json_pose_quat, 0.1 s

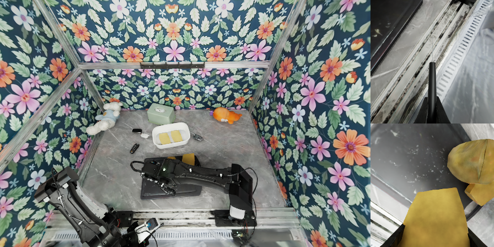R 145 11 134, 28 2 -96, 73 -65 20, 65. L -58 85 92, 32 -57 -76, -87 -50 1, 9. Camera -112 -63 889, 63 0 -78, -1 -100 -1
{"right": {"position": [0.145, 0.011, 0.134], "rotation": [0.049, 0.900, 0.414, 0.131], "gripper": 0.065}, "left": {"position": [-0.058, 0.085, 0.092], "rotation": [0.178, 0.812, -0.467, 0.301], "gripper": 0.009}}

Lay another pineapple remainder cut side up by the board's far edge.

{"right": {"position": [0.173, 0.062, 0.153], "rotation": [0.017, 0.912, 0.318, 0.260], "gripper": 0.062}, "left": {"gripper": 0.001}}
